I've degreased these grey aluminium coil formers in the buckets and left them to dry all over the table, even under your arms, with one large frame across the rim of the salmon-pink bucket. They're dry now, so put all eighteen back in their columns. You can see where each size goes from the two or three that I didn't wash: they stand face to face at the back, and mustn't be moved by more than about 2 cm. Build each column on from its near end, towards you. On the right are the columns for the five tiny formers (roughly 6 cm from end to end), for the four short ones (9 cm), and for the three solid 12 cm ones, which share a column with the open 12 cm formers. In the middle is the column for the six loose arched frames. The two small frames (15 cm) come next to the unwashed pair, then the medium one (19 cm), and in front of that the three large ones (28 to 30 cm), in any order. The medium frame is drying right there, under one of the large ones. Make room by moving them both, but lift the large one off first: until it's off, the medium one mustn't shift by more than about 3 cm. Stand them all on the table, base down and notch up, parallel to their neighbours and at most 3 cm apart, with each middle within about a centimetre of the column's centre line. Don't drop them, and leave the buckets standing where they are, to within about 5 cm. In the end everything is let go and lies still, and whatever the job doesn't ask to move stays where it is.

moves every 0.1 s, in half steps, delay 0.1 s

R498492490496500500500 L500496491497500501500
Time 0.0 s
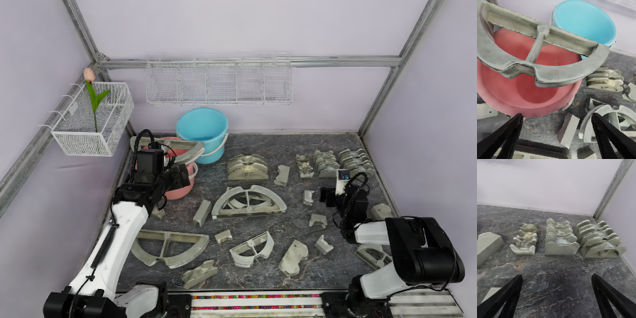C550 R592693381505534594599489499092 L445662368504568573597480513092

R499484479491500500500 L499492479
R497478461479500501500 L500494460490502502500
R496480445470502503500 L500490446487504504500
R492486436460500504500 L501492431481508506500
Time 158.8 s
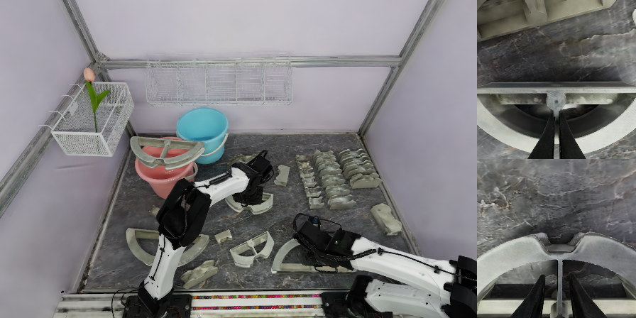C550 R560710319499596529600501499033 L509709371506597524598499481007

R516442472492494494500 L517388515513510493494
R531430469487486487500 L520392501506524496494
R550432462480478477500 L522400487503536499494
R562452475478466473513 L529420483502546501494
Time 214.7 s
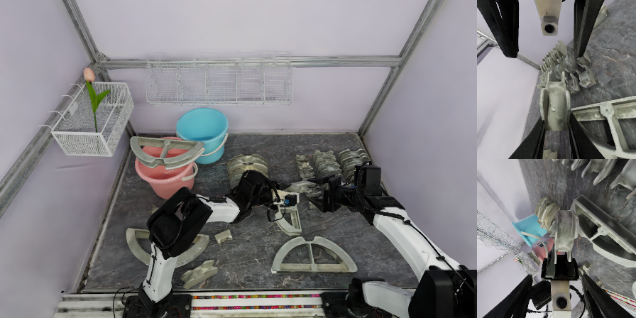C550 R558674361432551553507576435066 L547686370587529540506575434030

L497490501
L496490503
L496490503
L497490501
L497492501
L497494501
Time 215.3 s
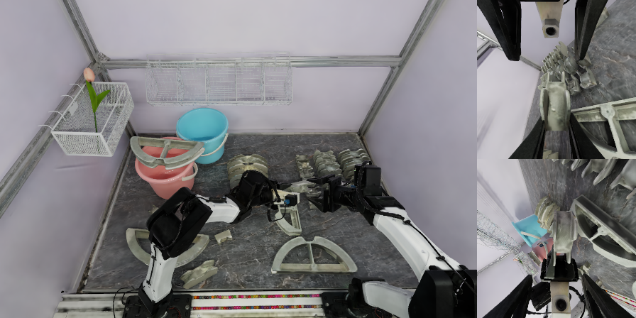C550 R558674361432551553507576435066 L548685370587528540506575434030

hold
L497506501
L497508501
L497506501
L497506501
L497506501
L499506502
L500506500
L500506500
L499506502
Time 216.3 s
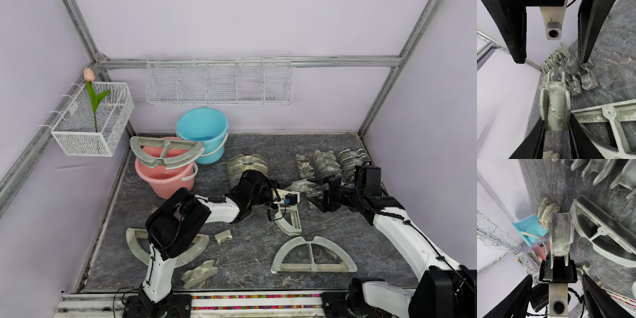C550 R558674361432551553507576435066 L547683370588527540507575434030

L499504502
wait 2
R494510508498502499500
R488518519498506499500
R479522528498508499500
R479518532500508500500
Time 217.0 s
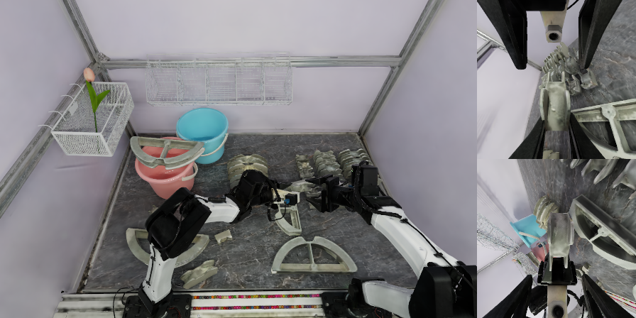C550 R557676362432552552508575435066 L547684370587528540507575434030

R484510532504508502500
R487504530505508503500
R493500523504508502500
R492500516
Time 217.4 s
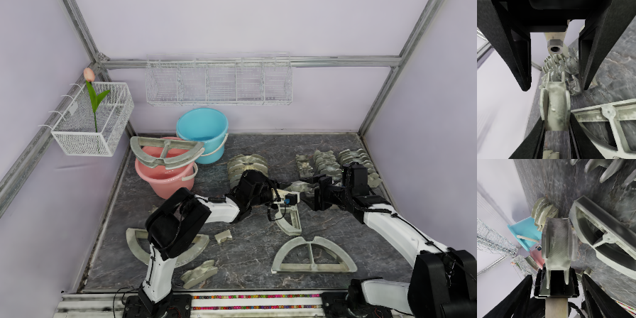C550 R553679365433552553507575435066 L547684370587528540507575434030

R493502510499502502500
R493506505
R492512503496500500500
R490510502
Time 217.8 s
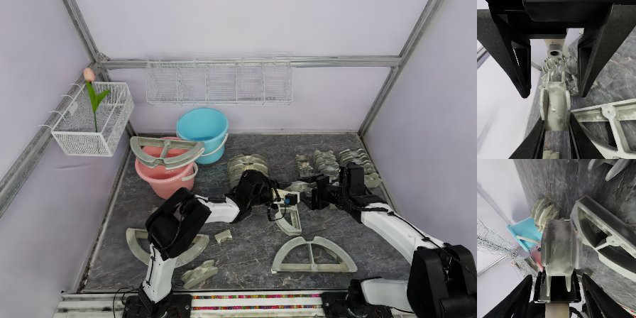C550 R552680367433552553507575435066 L547684370587528540507575434030

R495506502497500501477
R498502504497502501477
R503498504499502502487
R503498504
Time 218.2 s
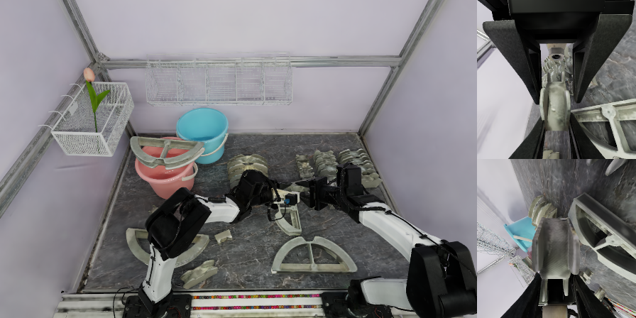C550 R551681366433553551508575434044 L547684370587528540507575434030

R503498504
R503498504
hold
hold
hold
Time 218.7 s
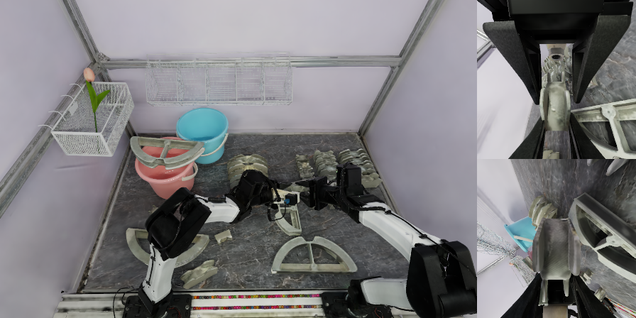C550 R551681366433553552508575434044 L547684370587528540507575434030

R499498502499500502460
R498498499500500500460
R497492501502500501471
R497484505505498503471
